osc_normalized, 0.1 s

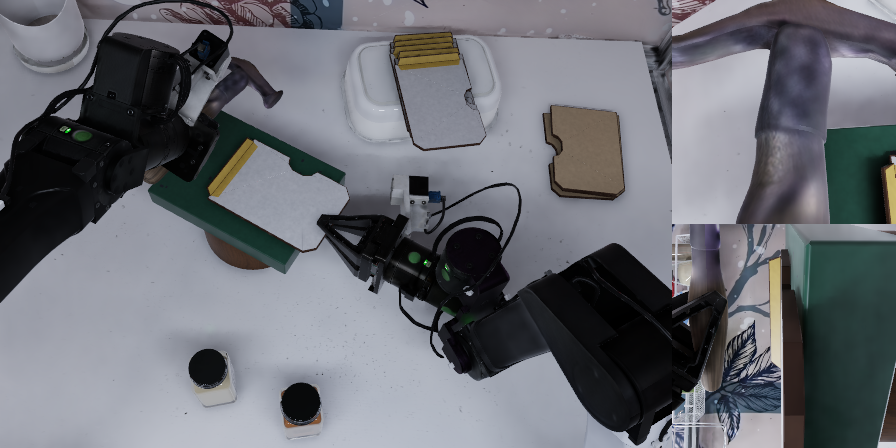R 346 -12 126, 47 88 -2, -1 -1 -100, 5. L 446 151 192, 68 -19 -71, -47 -85 -23, 31. Camera -12 4 833, 45 -3 -89, 1 -100 4

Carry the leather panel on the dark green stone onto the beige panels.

[0.000, 0.000, 0.000, 0.000, 0.000, 0.000, 1.00, -0.002, -0.001, -0.016, 0.000, 0.000, 0.000, 0.99]
